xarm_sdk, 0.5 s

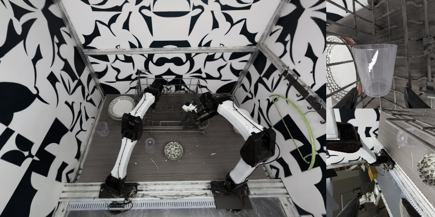R 253 -51 265, -28 86 -43, 14 -40 -90, 50. L 543 183 111, 42 43 -80, -8 -86 -50, 61. Camera -129 63 888, 63 -1 -78, -2 -100 0
right.set_servo_cartesian([252.8, -51.5, 265.1, -115.3, -0.4, 17.9])
right.set_gripper_position(492)
left.set_servo_cartesian([543.4, 182.9, 110.6, -147.7, -19.2, -17.2])
left.set_gripper_position(602)

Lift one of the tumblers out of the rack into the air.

right.set_servo_cartesian([252.9, -51.6, 264.9, -115.3, -0.3, 17.9])
right.set_gripper_position(493)
left.set_servo_cartesian([534.6, 196.5, 100.1, -148.0, -15.8, -15.2])
left.set_gripper_position(596)
